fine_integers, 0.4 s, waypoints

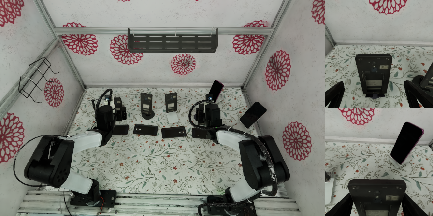R 436 -218 140, 89 1 -46, 4 -100 5, 70. L 418 276 157, 94 13 -33, 12 -99 -5, 93. Camera -148 -35 867, 63 5 -78, 6 -100 -2
43592,-21754,14011,26616,900,16262,6970,41782,27603,15742,-24735,-1000,-17489,9284

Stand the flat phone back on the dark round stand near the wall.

44966,-21486,17237,25914,799,17853,2930,41782,27603,15766,-24742,-983,-17474,9320
